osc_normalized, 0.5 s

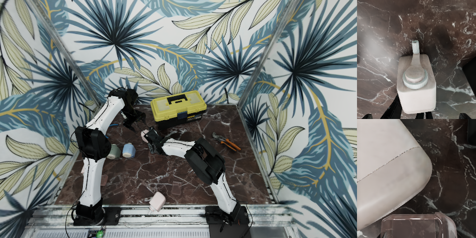R 371 65 24, 52 25 -82, 43 -90 0, 58. L 435 161 128, -7 -23 -97, 82 -57 8, 78. Camera -42 -63 801, 62 -2 -78, -1 -100 1

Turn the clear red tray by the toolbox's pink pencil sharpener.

[-0.076, -0.030, 0.011, -0.014, -0.001, -0.418, 0.63, 0.021, -0.007, -0.022, -0.003, 0.003, 0.021, -0.68]
